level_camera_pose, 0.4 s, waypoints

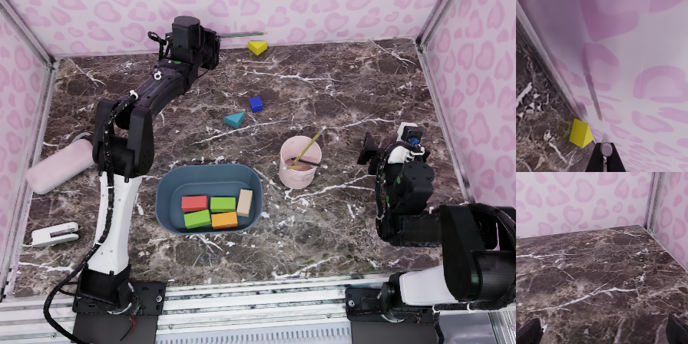R 312 741 407, 7 21 97, 100 5 -8, 94. L -117 757 736, 33 43 84, 10 -90 42, 5. Camera 851, 0 92 40, 100 0 0
R578685352507521597600505492094 L471689434533543584510410542005

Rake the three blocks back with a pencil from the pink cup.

L471691438533544584511410543000
